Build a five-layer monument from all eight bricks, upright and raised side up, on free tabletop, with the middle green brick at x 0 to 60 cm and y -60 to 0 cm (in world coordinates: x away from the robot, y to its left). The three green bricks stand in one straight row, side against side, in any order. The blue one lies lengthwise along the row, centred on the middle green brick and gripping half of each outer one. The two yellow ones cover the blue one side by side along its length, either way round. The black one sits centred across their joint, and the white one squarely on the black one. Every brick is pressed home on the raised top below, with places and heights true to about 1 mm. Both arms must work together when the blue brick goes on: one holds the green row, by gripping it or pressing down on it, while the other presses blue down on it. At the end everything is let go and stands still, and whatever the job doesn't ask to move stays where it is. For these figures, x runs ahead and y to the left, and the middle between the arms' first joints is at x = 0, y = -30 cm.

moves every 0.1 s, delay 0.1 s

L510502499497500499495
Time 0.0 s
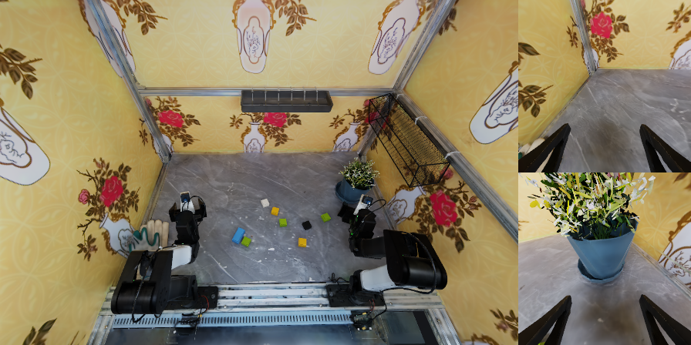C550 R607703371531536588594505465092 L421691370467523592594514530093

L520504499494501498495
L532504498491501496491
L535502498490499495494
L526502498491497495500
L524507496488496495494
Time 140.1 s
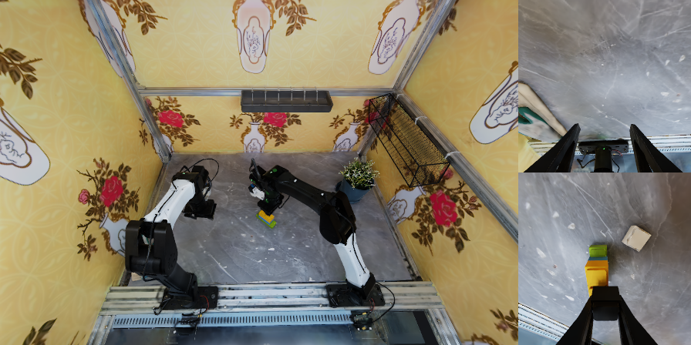C550 R509703363499600502566500575030 L442695351501600498600499492067

R492502495
R493502496
R494501498
R495499499
R496498500
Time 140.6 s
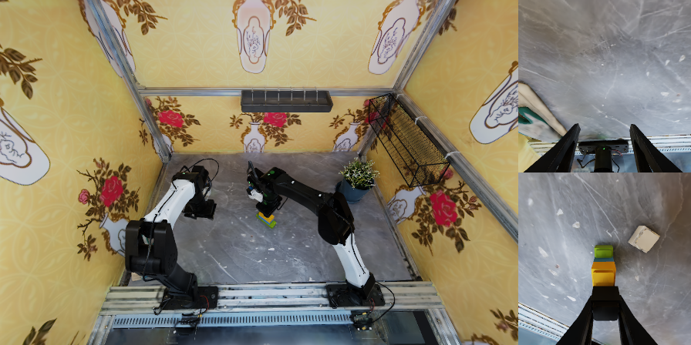C550 R508704361499600501564500577030 L442695351501600498600499492067

R496497500
R496497500
R496498500
R496498500
R498498501
R500498501
hold
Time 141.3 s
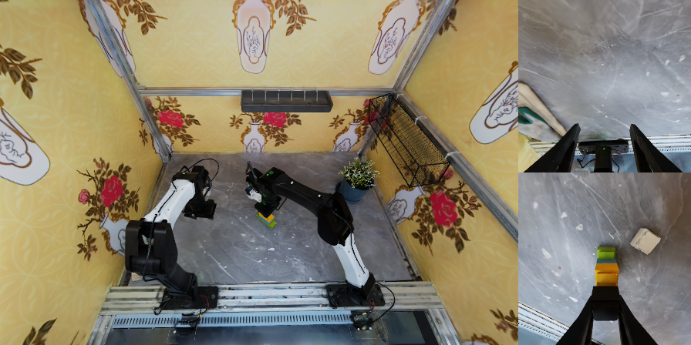C550 R507704361499600501564500577030 L442695351501600498600499492067

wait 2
R502501501
R502501502
R503502502499499499490
R503502502
R503502502
R504502501
R504501501
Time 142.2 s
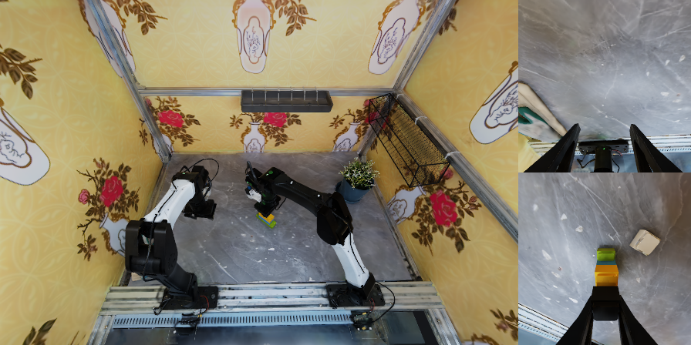C550 R506704362499600501565500576030 L442695351501600498600499492067

R503502500
R503502500
R503503500
R503504500
R503505500
R503505500
R503505500
R503505500
R503505500
R503505500
R503504500
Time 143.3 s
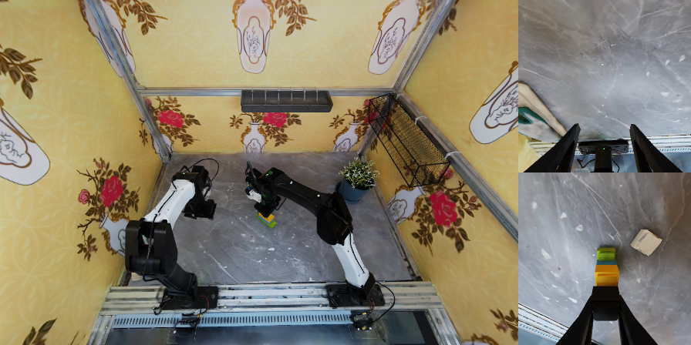C550 R507705361499600501564500577030 L442695351501600498600499492067

R502502501
R501501501
R501501501
R501501501
R502501501
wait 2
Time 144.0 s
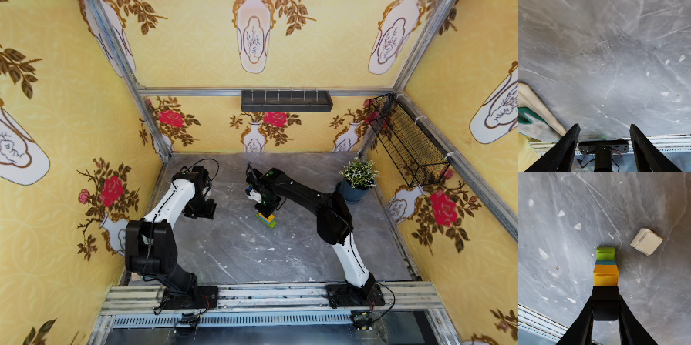C550 R507705361499600501563500577030 L442695351501600498600499492067

hold
R500502500
R498502501
R498502502
R497502502
R496502503
R496502504
R495502504
R494502505
R494502504
R494502505
